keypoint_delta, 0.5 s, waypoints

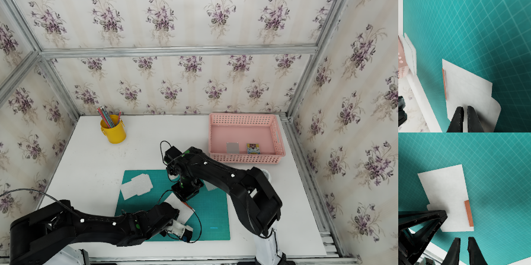R -53 811 355, -10 99 -10, 76 14 64, 8. L -93 862 319, 42 72 56, -42 70 -58, 3. Camera 881, 0 76 64, 100 0 0

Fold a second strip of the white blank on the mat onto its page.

R512505481464496525507503509 L499501499499501501496508496
